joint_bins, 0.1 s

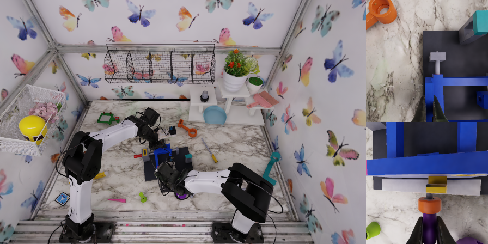R joints 60 95 47 -16 10 49, 197 -12 38, 36 30 -88, 20 -95 -24, 16. L joints -30 120 91 -40 22 44, 376 16 84, 10 -48 -87, -98 -20 0, 9. Camera -125 -75 881, 63 -1 -77, 0 -100 1

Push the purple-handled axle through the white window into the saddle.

126 129 129 128 127 127 0 128 128 128 128 128 128 0
